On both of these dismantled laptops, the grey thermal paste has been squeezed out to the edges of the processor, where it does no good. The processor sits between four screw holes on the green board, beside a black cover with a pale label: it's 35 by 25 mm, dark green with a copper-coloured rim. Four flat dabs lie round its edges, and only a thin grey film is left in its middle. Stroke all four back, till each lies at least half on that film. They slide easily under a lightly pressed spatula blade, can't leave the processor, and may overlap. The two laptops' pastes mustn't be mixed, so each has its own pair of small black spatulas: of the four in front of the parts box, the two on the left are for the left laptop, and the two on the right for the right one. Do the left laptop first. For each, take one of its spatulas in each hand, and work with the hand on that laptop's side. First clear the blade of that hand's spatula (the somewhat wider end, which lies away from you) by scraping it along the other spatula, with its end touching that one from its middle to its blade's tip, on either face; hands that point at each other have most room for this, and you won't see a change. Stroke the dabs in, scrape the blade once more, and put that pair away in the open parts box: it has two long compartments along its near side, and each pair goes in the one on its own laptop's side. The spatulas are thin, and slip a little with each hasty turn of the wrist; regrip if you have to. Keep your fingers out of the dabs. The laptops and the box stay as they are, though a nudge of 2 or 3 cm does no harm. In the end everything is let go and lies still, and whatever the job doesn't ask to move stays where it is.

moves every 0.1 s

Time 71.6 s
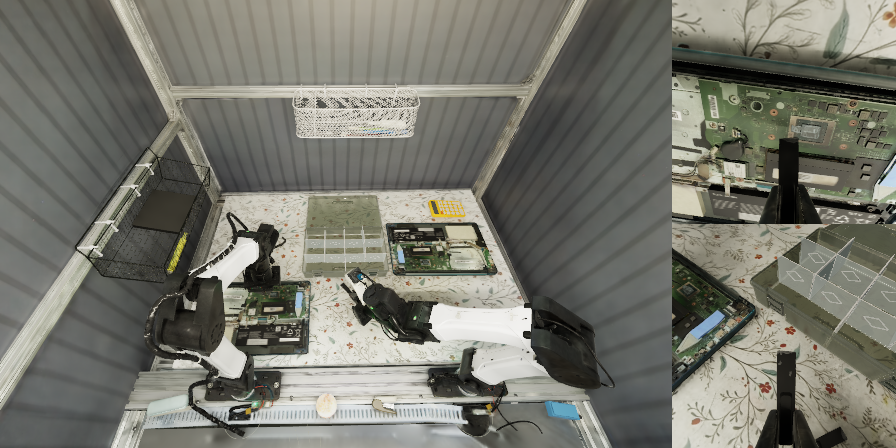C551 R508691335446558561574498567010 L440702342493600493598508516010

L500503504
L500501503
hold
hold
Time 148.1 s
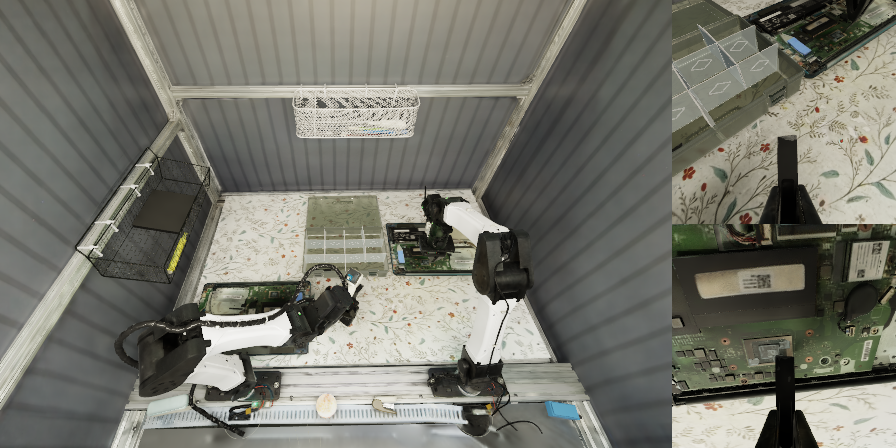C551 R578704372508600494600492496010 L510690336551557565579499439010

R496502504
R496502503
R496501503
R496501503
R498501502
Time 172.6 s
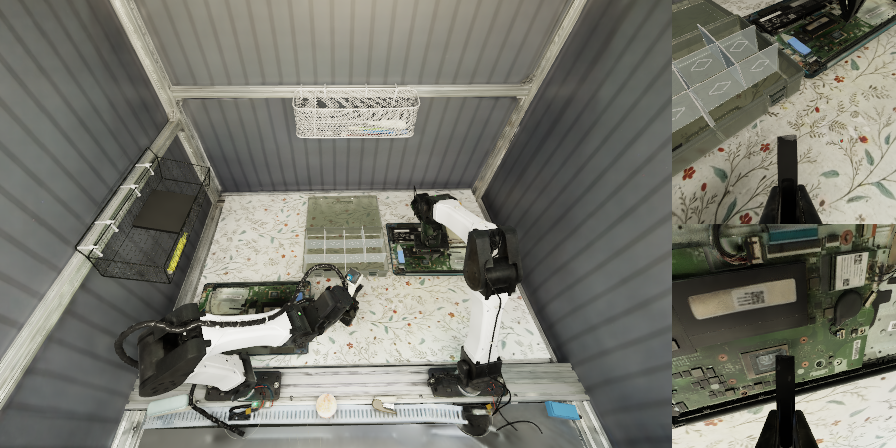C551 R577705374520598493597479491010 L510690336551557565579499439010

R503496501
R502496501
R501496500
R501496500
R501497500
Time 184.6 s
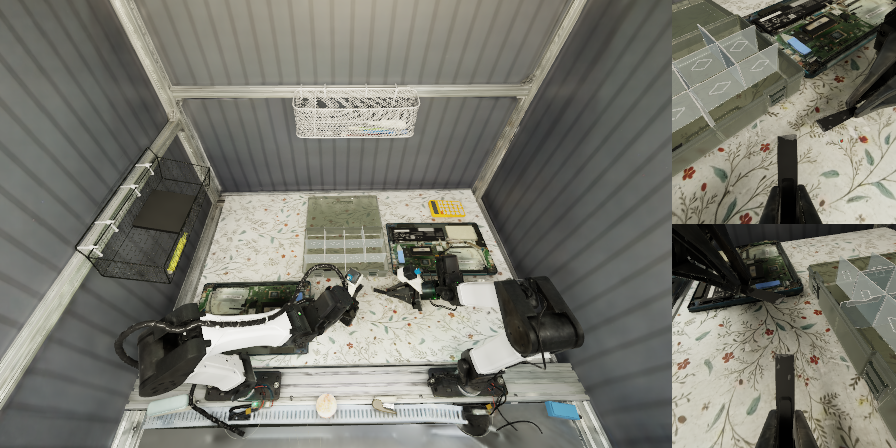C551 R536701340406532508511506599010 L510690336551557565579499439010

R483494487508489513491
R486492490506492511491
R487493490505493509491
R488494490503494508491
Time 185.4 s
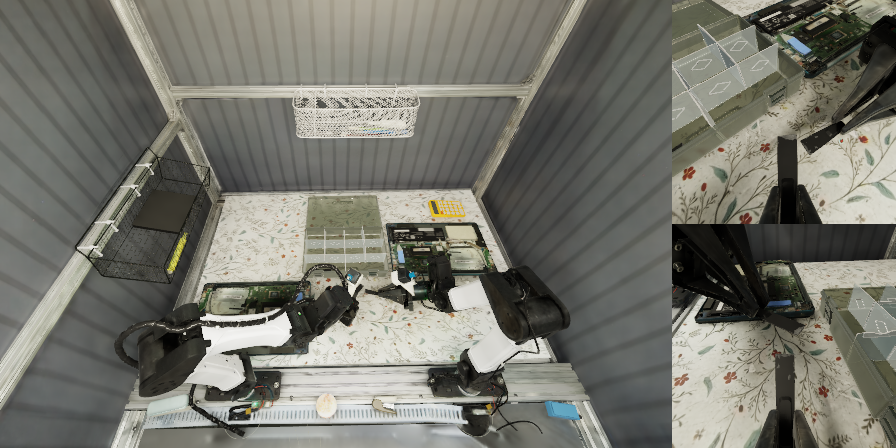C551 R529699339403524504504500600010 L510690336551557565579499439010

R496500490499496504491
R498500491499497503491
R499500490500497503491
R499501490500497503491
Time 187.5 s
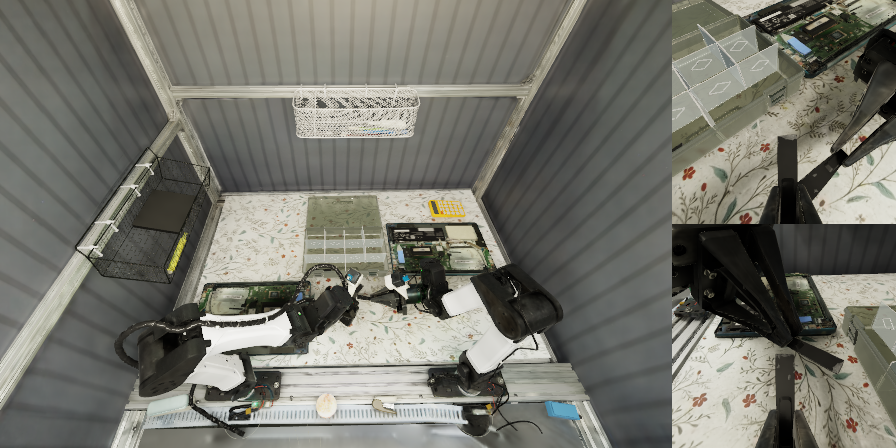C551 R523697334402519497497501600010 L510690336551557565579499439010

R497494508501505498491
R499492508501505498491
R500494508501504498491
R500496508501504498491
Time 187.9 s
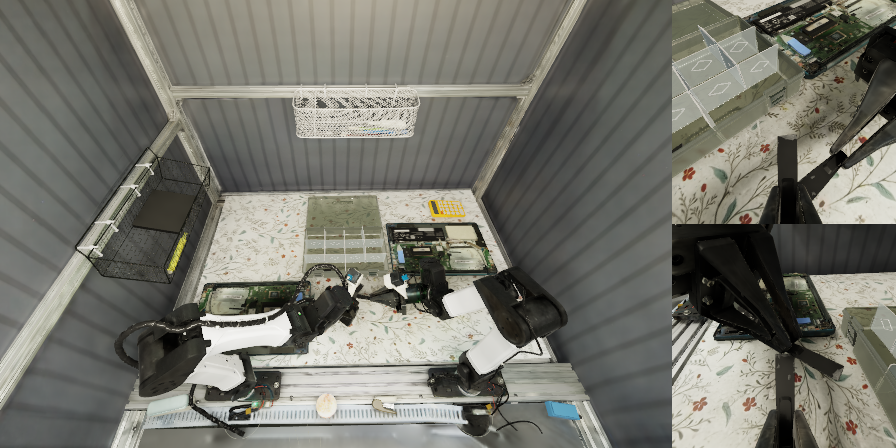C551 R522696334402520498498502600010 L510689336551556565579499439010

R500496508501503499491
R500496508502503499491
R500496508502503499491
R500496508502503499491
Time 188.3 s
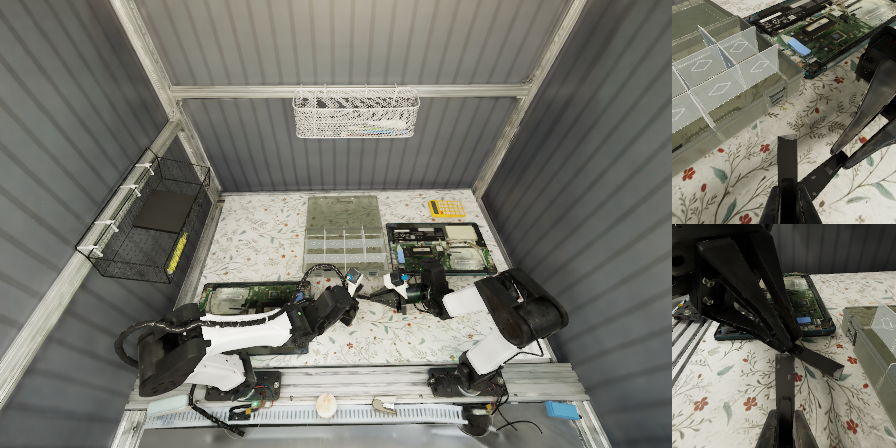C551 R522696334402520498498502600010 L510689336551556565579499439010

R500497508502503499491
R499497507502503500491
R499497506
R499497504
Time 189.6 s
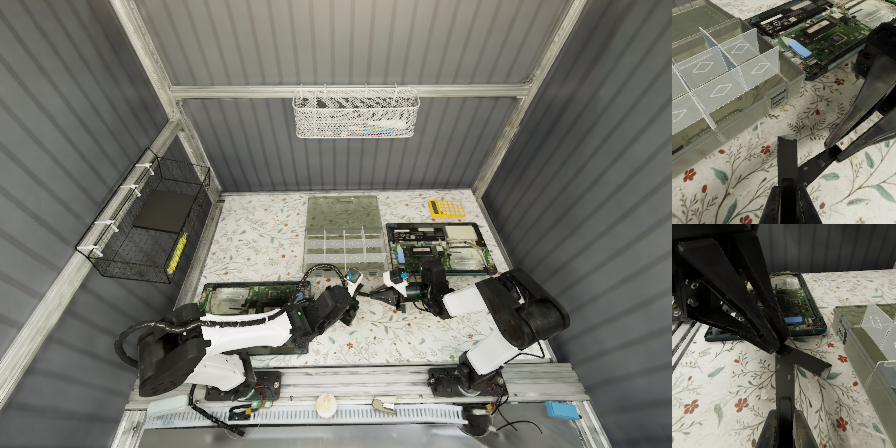C551 R522695336402521501502501600010 L510689337551556566580499439010

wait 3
L500502499
R502499502500500500491 L500502499
R505499506500502500491 L500502499
R507499508500503500491 L500502499
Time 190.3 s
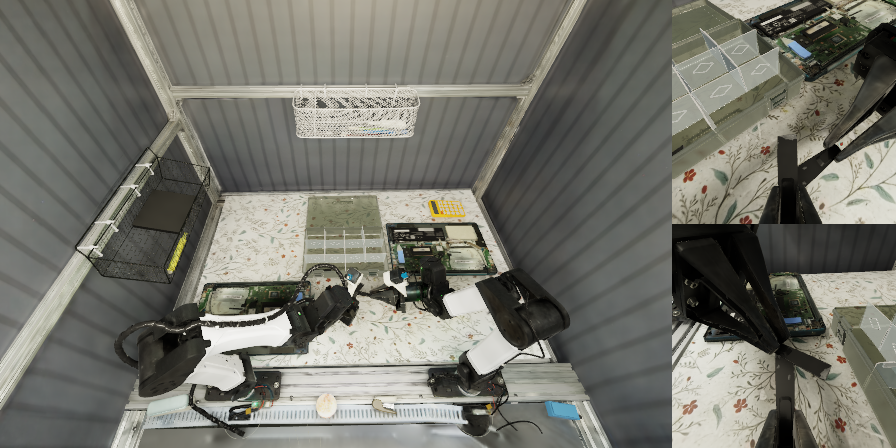C551 R523695336402521502502500600010 L510689337551556566579499439010

R510499511500504500491 L499502499
R511499512500505500491 L499502500
R510499512500505500491 L499502500
R510499512500505500491 L499502500
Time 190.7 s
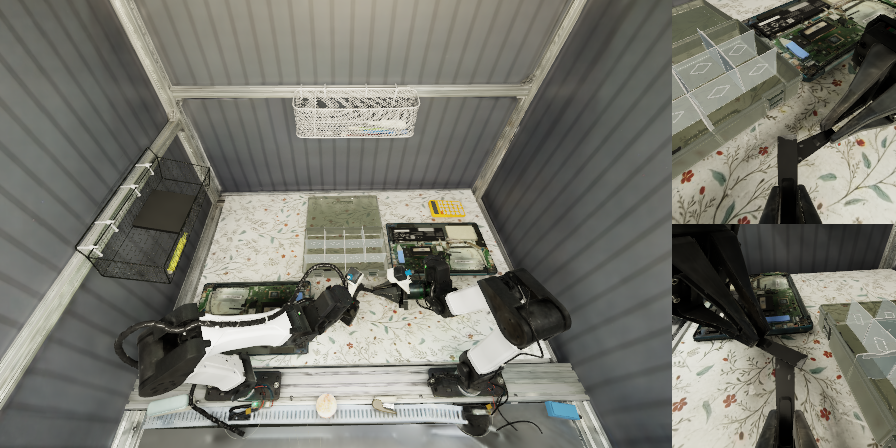C551 R525695339402521507507500600010 L510689337552556565579498439010

R511499512500505500491 L498503500
R511499513500505500491 L498503500
R511499513500505500491 L498503499
R511499512500505500491 L499503499
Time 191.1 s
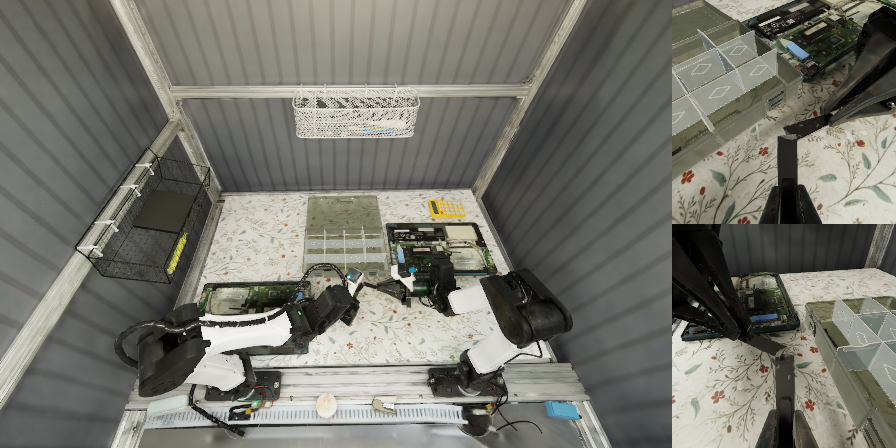C551 R528695343403520512512500599010 L510688337551556565579499439010

R511499512500505500491 L498503499
R507499513499503496491 L498503500
R503501511497501492491 L501498501
R499505512494500485491 L504493503502499497491
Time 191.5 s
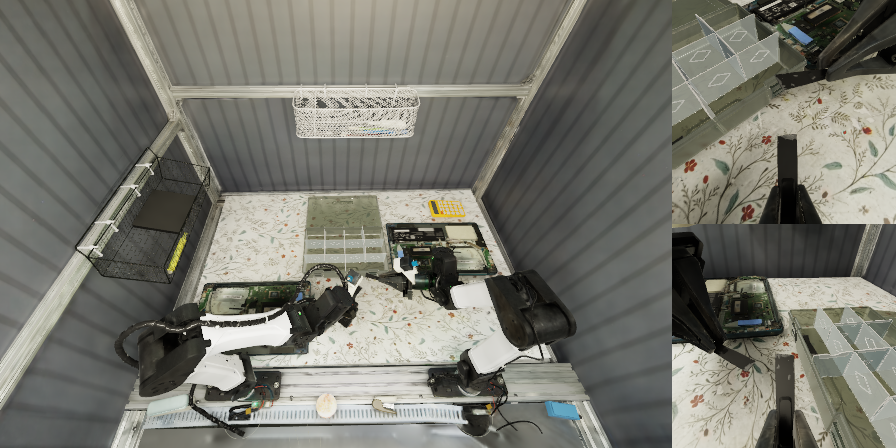C551 R529690349403520515514492599010 L509691336549560564579501439010

R498512512490500478491 L505492503502499496491
R498519512486501472491 L504492504502499496491
R499525508484501469491 L504492504502499496491
R502529504483502467491 L504493503502499497491
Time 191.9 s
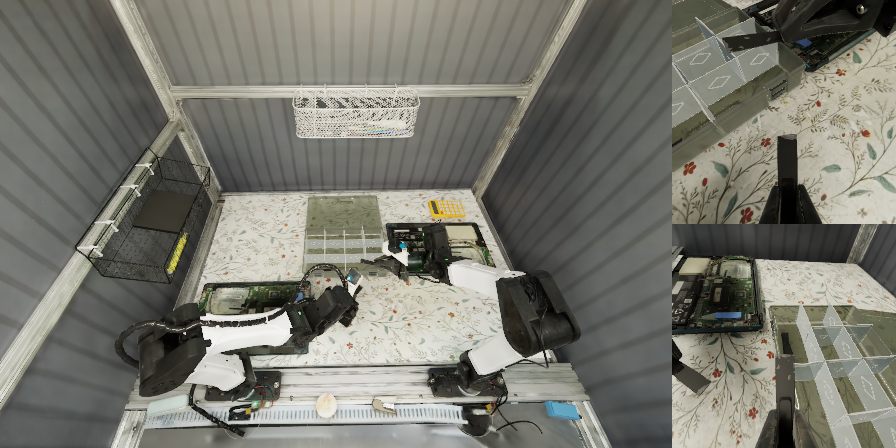C551 R526685359408537516512487598010 L509690336550558564579500439010

R505533502482502465491 L503495502
R506536502481502464491 L501496502
R508535502481501464491 L500498502
R510533501482501464491 L500498501
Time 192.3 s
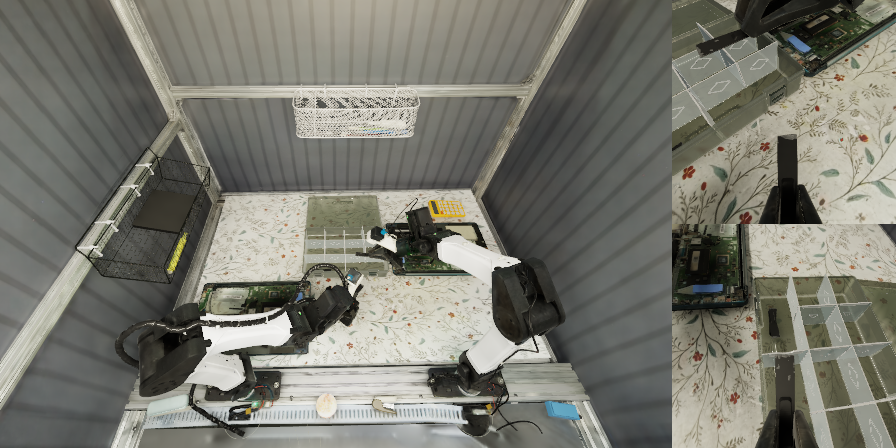C551 R522685366421560515510489599010 L510690336550557565579499439010

R511530499483501464491
R512529498484501464491
R513527497484500464491
R516535494484500467491
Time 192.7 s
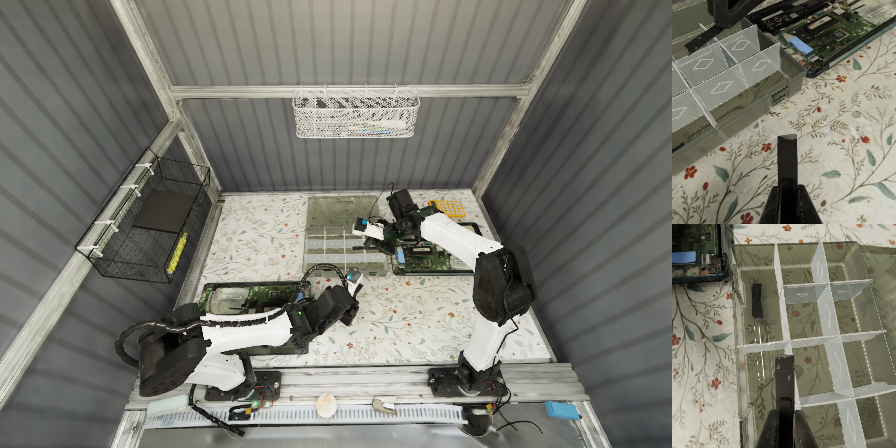C551 R519686374438578513508490599010 L509690337550557565580500440010

R519542490485500470491
R521552483485500477491
R520553481487500482491
R518548481490500487491
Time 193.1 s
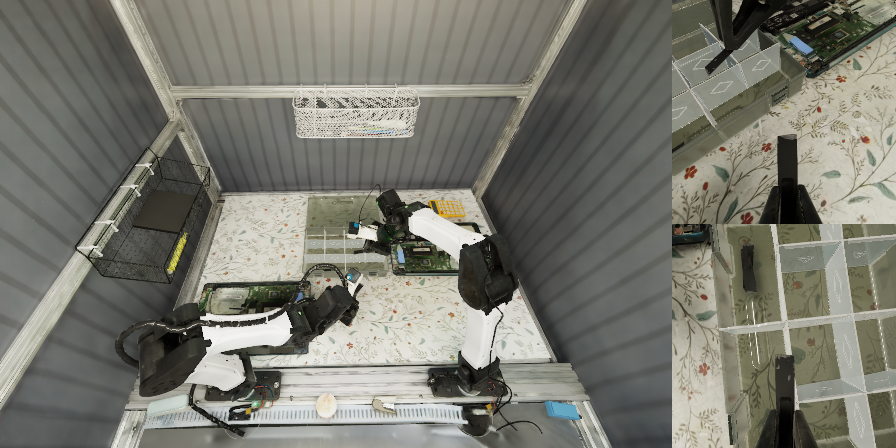C551 R521695375450586509508495600010 L509690337550557565580500440010

R516543481491500489491
R513539483492499491491
R511534485492499492491
R511533485492499492491
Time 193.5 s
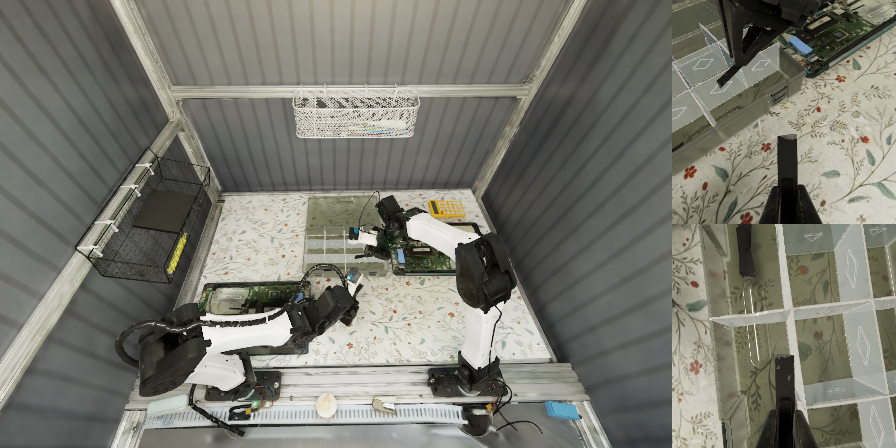C551 R522700374452587509508495600010 L510690337550557565580500440010

R512532483492499492491
R512532482492499492491
R512532482491499491491
R512532483491499491491
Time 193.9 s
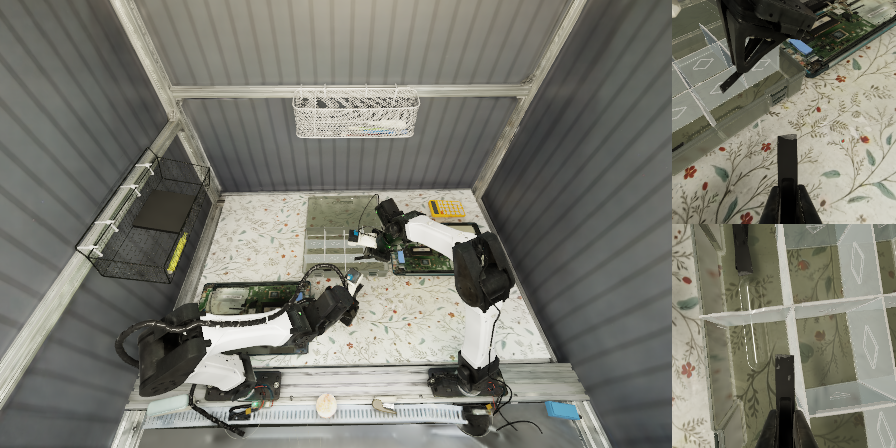C551 R521703375452587509508494599010 L510690337550557565580500440010

R512529482491499492491
R513526482492499492491
R513523482492499492491
R513521482492499492491
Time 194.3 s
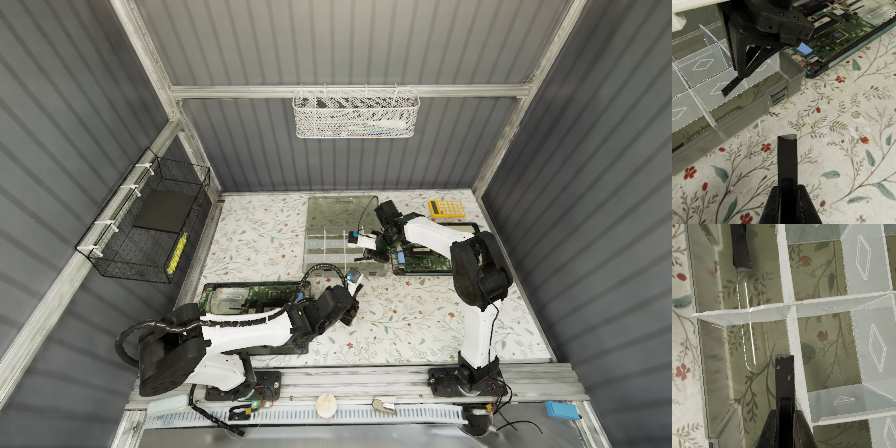C551 R521705375452587509508495600010 L510689337550557565580500440010

R513521482491499492491
R513521482491499492491
R512519482491499492491
R510515484492499494491
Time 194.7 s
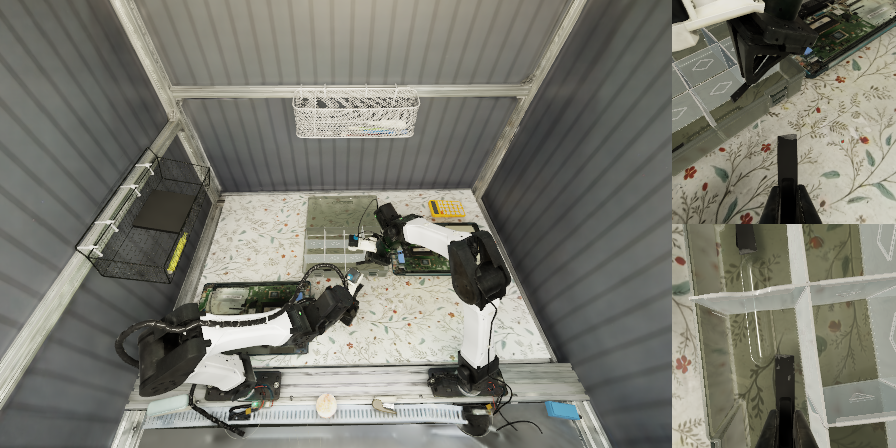C551 R523709373456590505508498600010 L510689337550557565580500440010

R507508488495499496491
R504503493497500498491
R501501496
hold
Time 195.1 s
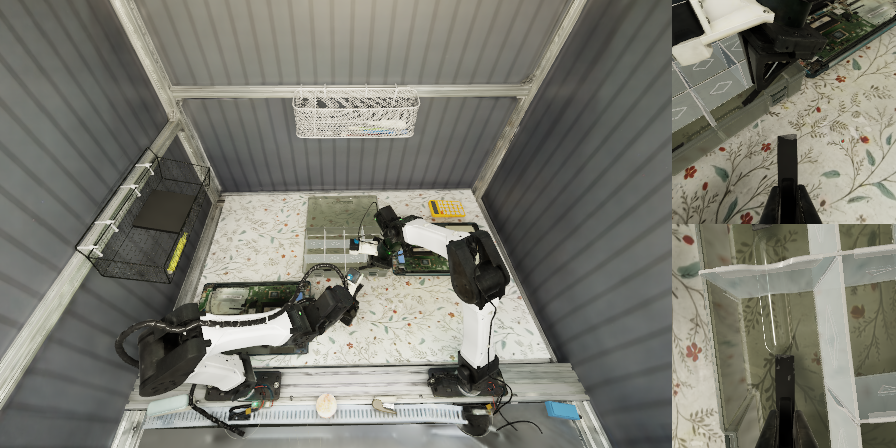C551 R525711370459591502507502600010 L510689337550557565580500440010

R499498500
R499498501
R499498501
R499498501
R499498501
R499498501
R499498501
R499498501
R499498501
R499498501501500500514
R499499501501500500508
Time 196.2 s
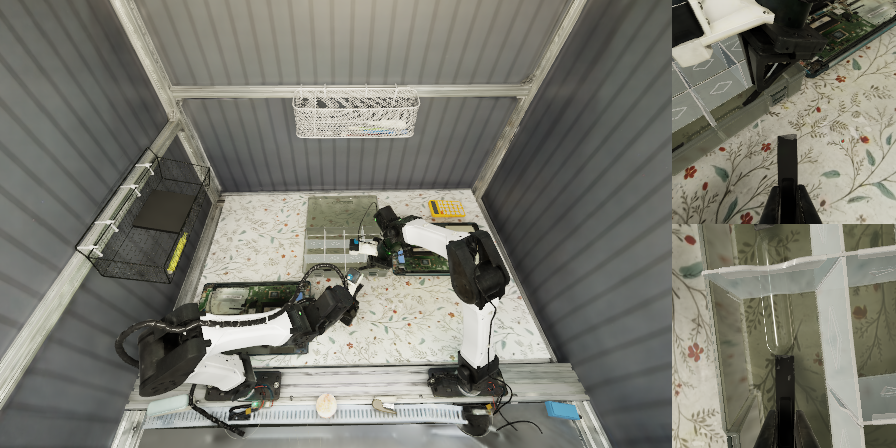C551 R525711370459591501507502600011 L510689337550557565580500440010

R499498501501500500506
R500499501
R500499502
R500499502
R500499502
R499484504504500502500
R498469506508500504500
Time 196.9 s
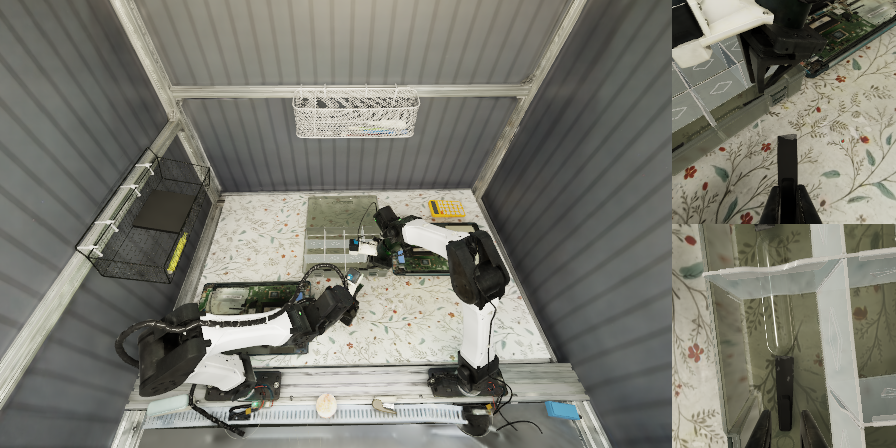C551 R525710370459591502507501600018 L510689337550557565580500440010

R498467506508500505500
R498457506511500506500
R498455505511500506500
R499465503509500505500
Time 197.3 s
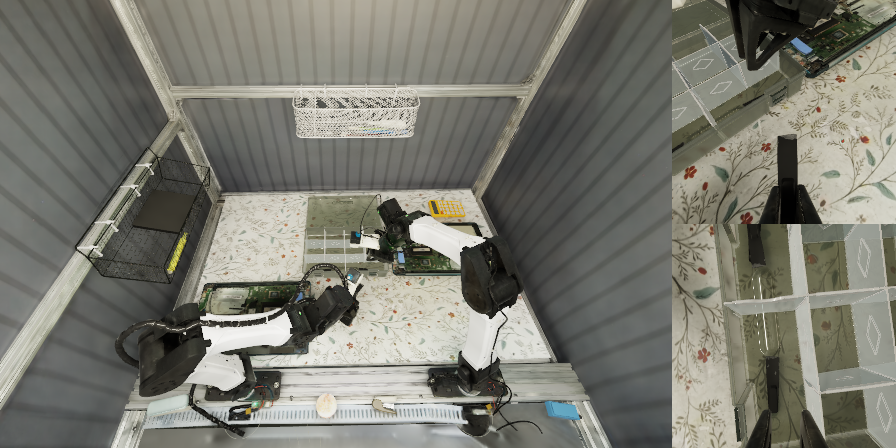C551 R524698372454588511507491599018 L510689337550557565580500440010

R510476501505502504500 L502500505499503501491
R520488498502504503500 L504500509498506503491
R533494495499506504500 L506501514497511505491
R542493497499507505500 L507503518496514508491
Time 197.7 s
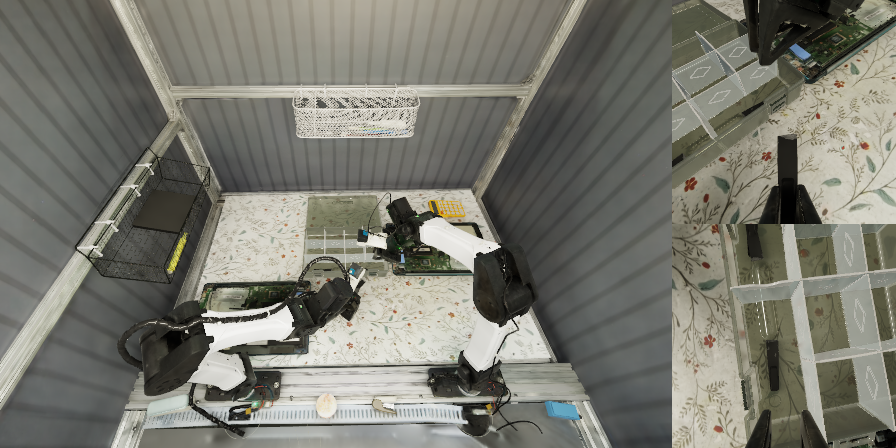C551 R531695370454587514512490599018 L511688340552558563577500437010

R542488498500507507500 L507506516495516509491
R539487496501506508500 L509507514494518510491
R538488493501504508500 L509508512494519510491
R537489492500504508500 L508509512494519510491
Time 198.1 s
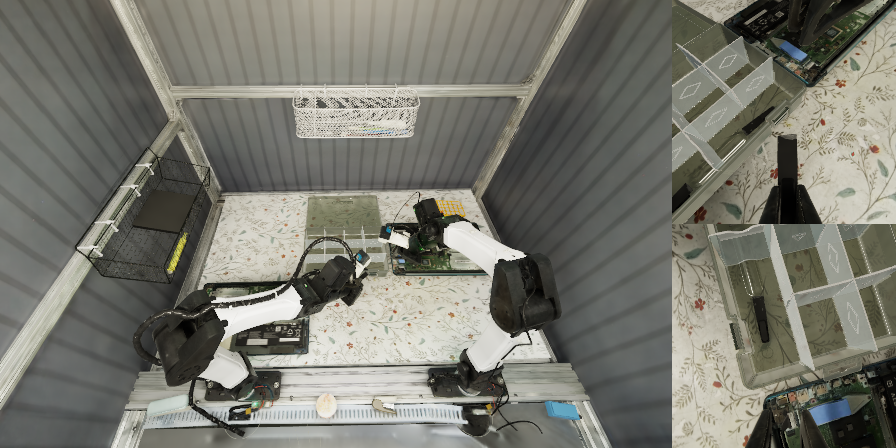C551 R546693370452585520524491597018 L514687348554565553569502427010

R538490492500504508500 L507509511494520510491
R538490490499504508500 L507509511493520510491
R538491488498503508500 L506508511493520510491
R537491487498503508500 L506509510493519510491
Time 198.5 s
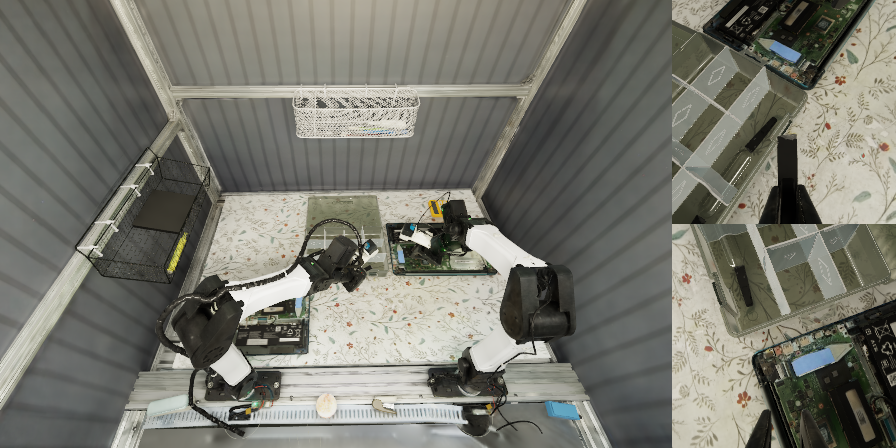C551 R560691370450583524534493594018 L517687356555572542557504418010

R537492486498503508500 L505510509493519510491
R536493485498503508500 L504511509492519510491
R535492486498503508500 L504511512491521511491
R533492486499502508500 L504510515490523513491
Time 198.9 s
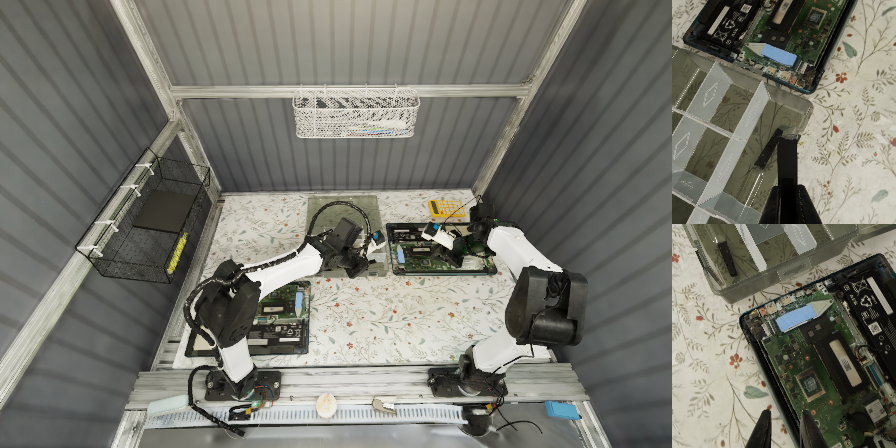C551 R575690368449581528543496590018 L521687363554578531543505410010

R528492486499501508500 L505511516489525514491
R524491489500501508500 L503514514488525514491
R516491491500500507500 L499525505488523513491
R511491495500499507500 L494533498488520512491
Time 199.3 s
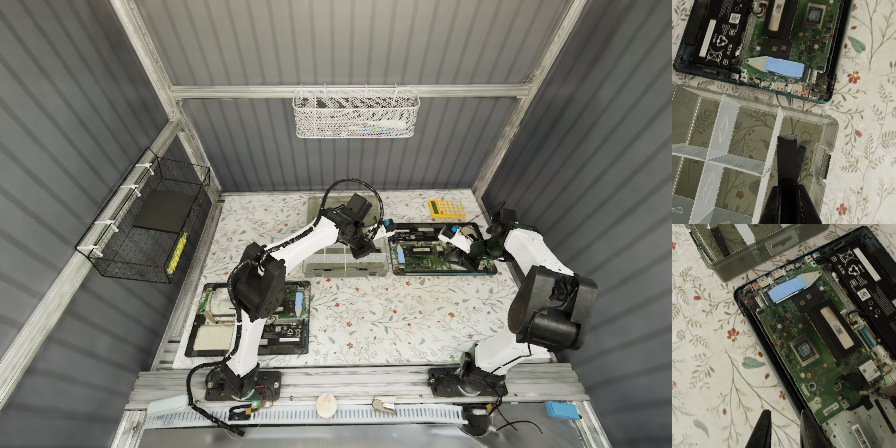C551 R585689364447580529547499588018 L526688374550585517524505403010

R505491497501498506500 L491542489489514509491
R503493498500498506500 L492541487491509505491
R501495498500498505500 L493537488493506502491
R501496499500499505500 L494533491494504501491
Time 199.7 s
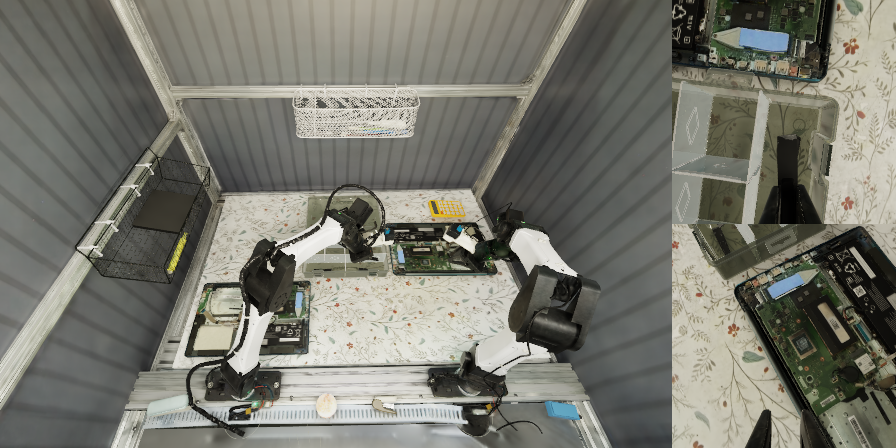C551 R587688364447579530547499588018 L525697373545589509516502401010

R500496500500499505500 L496530494495503500491
R500496500500499505500 L497528495495502500491
R499496500500499505500 L496526494495502500491
R499496500500499505500 L496525494495502499491
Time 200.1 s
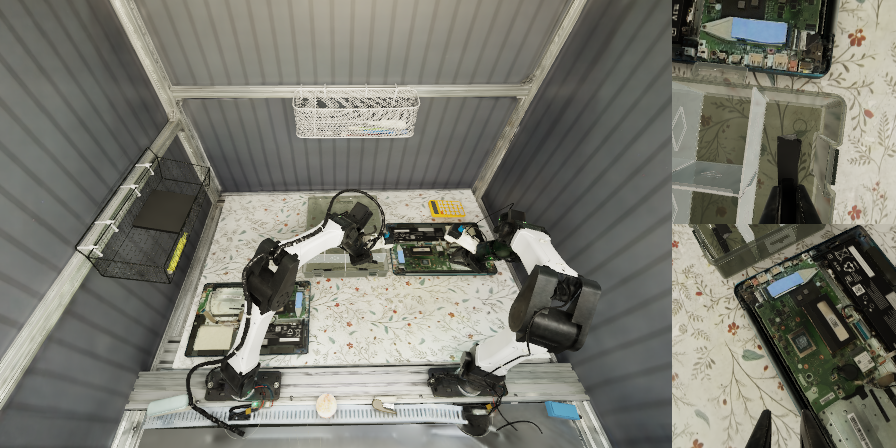C551 R587688364446579530547499588018 L525701373545589508515502401010

R499496501500499505500 L496525494495502499491
R499496501499499505500 L496525494495502500491
R499497501500499504500 L496524494495502500491
R498498500 L495522493495501500491
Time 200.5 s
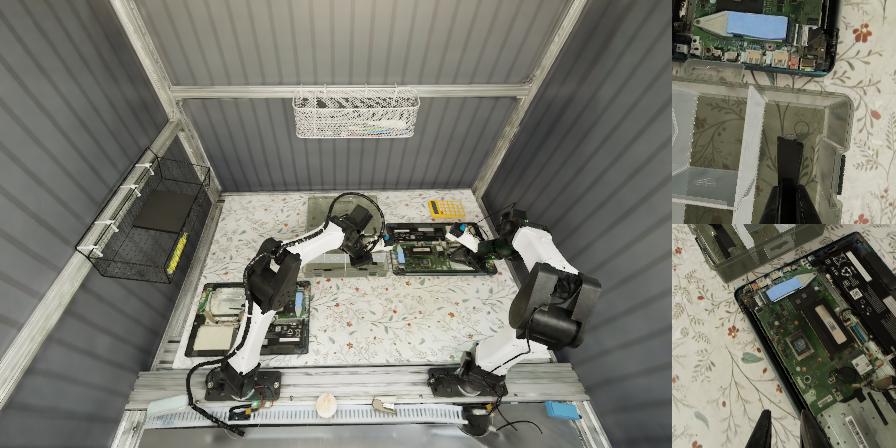C551 R587687364444577530547500588018 L525704373546589508515502401010

R499499499 L494519492495501500491
L495517493495501500491
L495514493495501500491
L495514493495501500491
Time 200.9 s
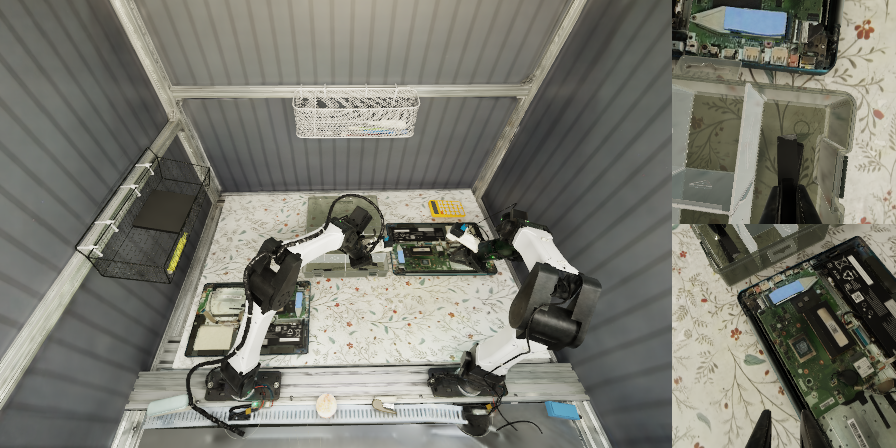C551 R587687364443576530546500589018 L525705373546589508515502401010

L495514493495501500491
L495513494495501500491
L497509496496501500491
L499505497
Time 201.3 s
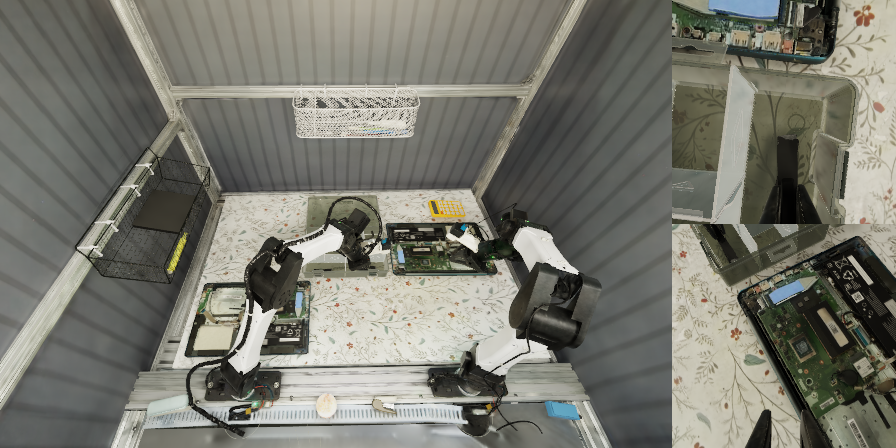C551 R587687364443576530546500589018 L524708372546589505514498401010

L500501498
L500499498
hold
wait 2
L499500499500500501514
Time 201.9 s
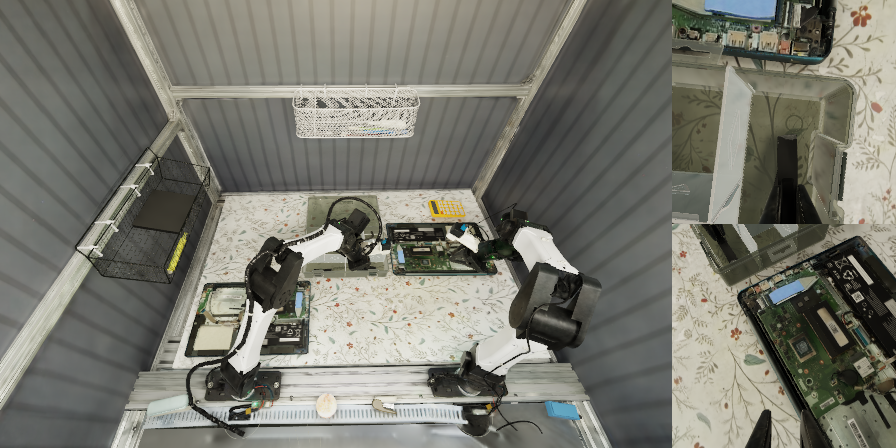C551 R587687364443576530546500589018 L524709371546589504514497401011

L499500499500500501508
L499500499500500500505
hold
hold
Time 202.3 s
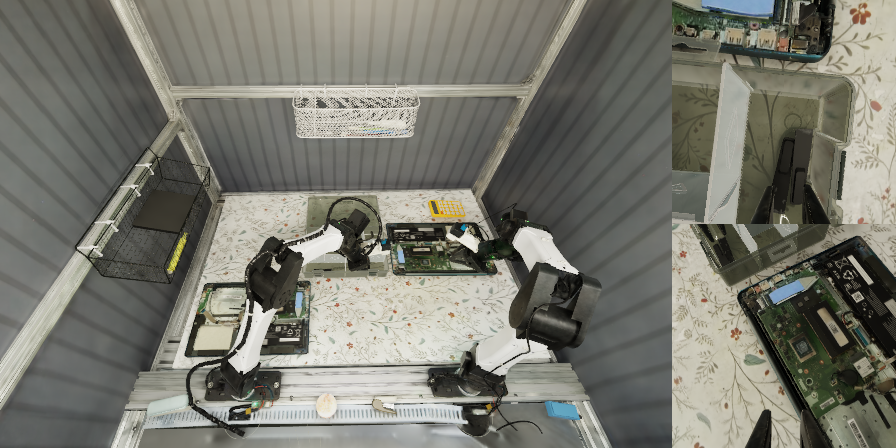C551 R587687364443576530546500589018 L524709371546589504514497401017

hold
hold
L501482502504500498500
L503465504507500495500
L504449506510500493500
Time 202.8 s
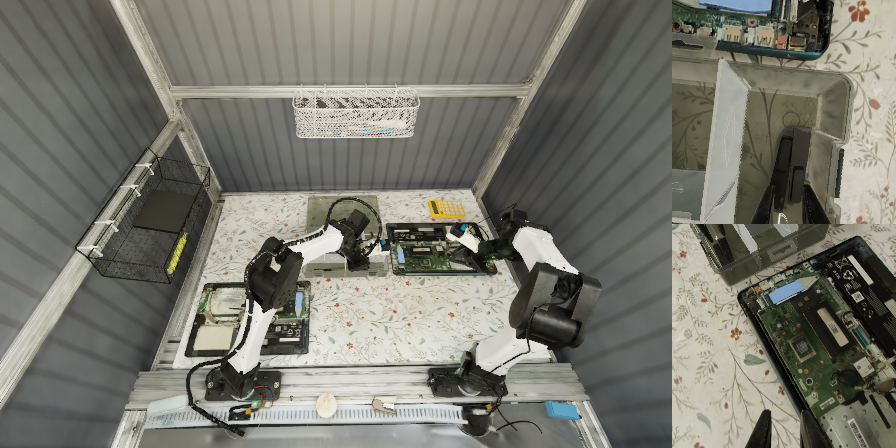C551 R587687364443576530546500589018 L523709371546589503514497401017

L505434507513500491500
L498437504511500492500
L491448500508500494500
L477453495504500497500
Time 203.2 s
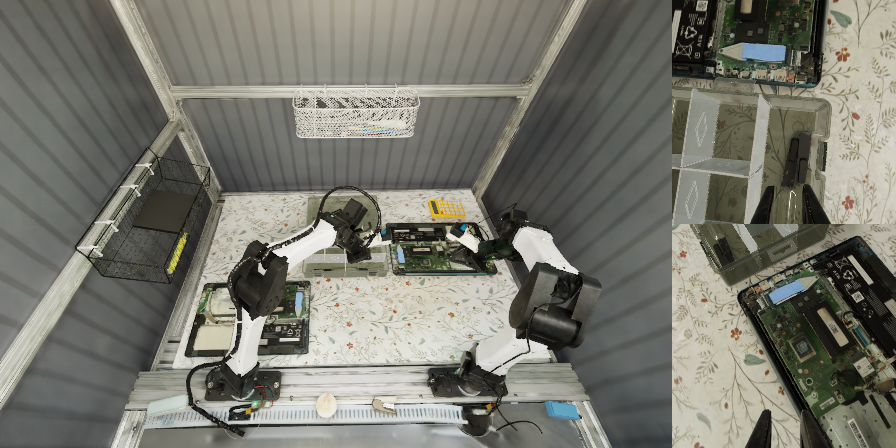C551 R587687364443576530546500589018 L523692372552585512513506401017

L466454491
L466455490
L473458490
L485471490
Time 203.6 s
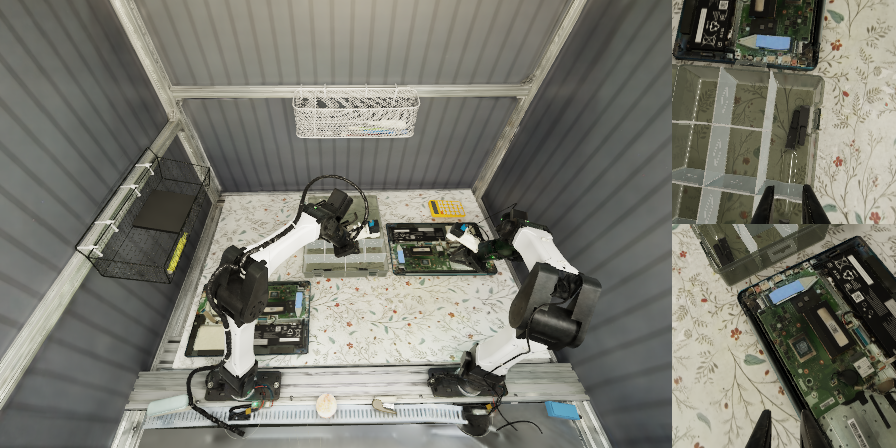C551 R587687364443576530546500589018 L514681370552584513515507401017

L493484492
L497490495
L499490497
L499490498
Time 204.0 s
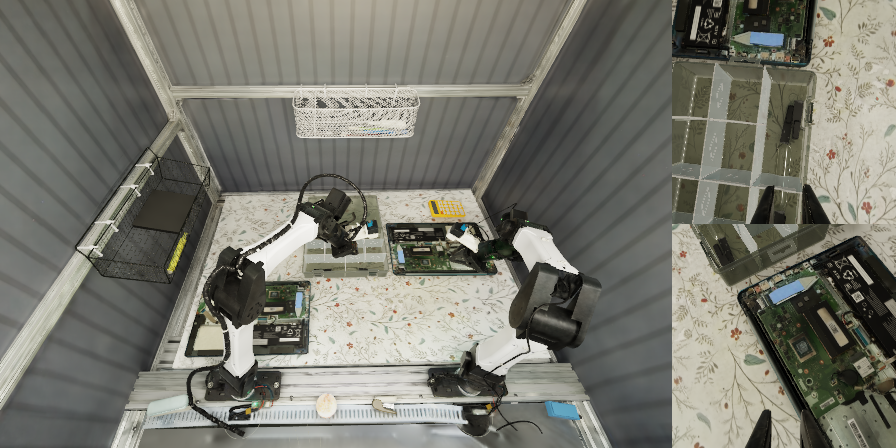C551 R587687364443576530546500589018 L513681369552585512514505401017

L499490499
L500490500
L500493500
L500498501
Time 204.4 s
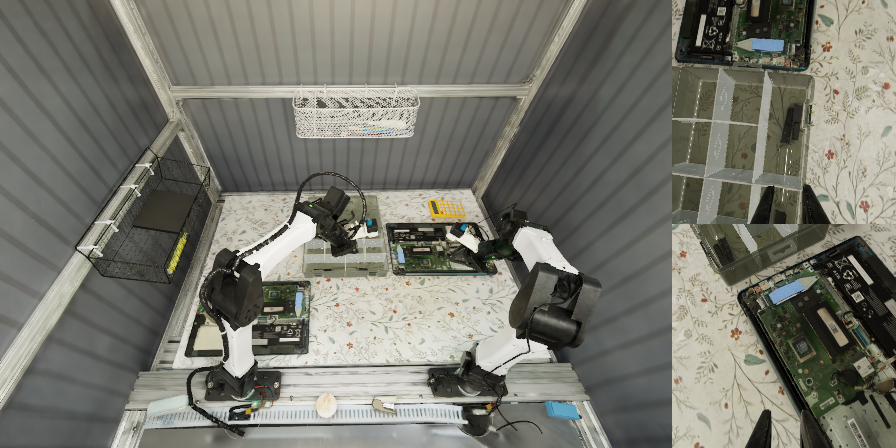C551 R587687364443576530546500589018 L512678368553584513514506401017

hold
hold
hold
hold
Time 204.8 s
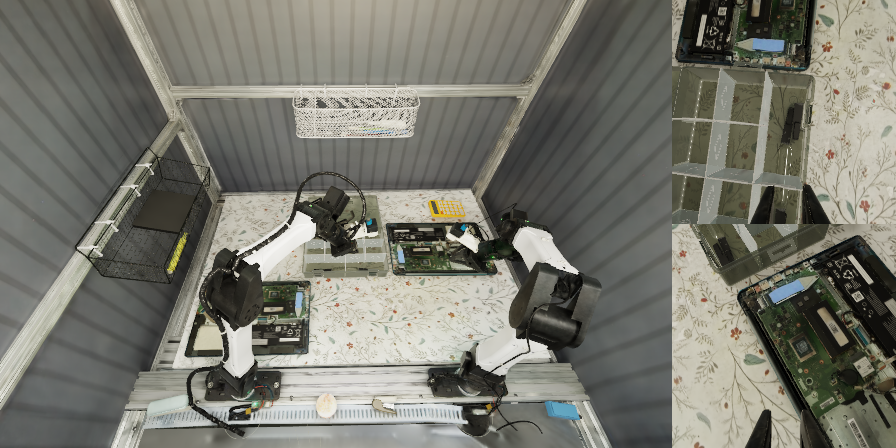C551 R587687364443576530546500589018 L512678368553584513514507401017

hold
hold
hold
hold
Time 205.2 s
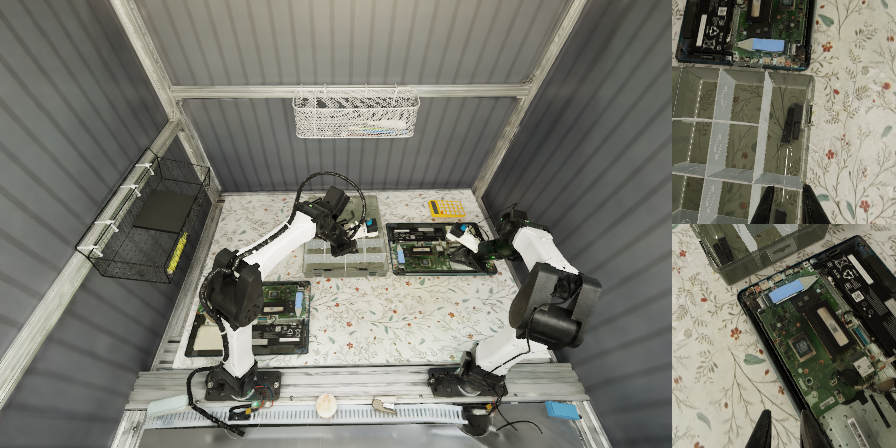C551 R587687364443577530546500589018 L512678368553584513514507401017

hold
hold
hold
hold
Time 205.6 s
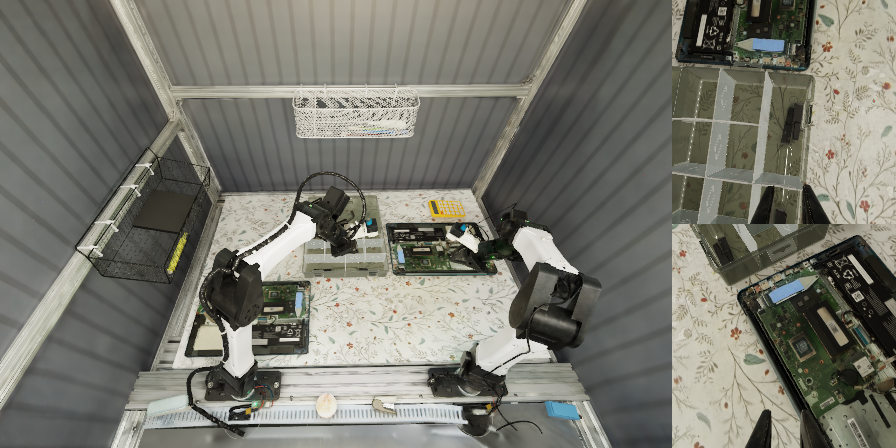C551 R587687364443577530546500589018 L512678368553584513514507401017

done
